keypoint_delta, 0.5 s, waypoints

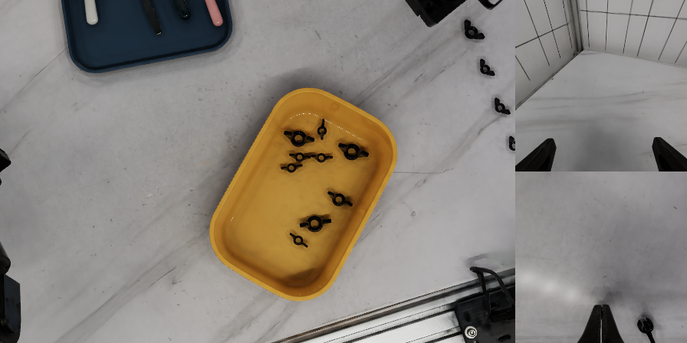R 210 747 344, -12 98 17, 77 -1 63, 4. L -394 673 131, -57 32 76, 79 -3 61, 91. Camera 772, -1 99 15, 100 1 0

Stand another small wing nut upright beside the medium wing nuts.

R501502500483500485515500512 L500500500504500503496500497
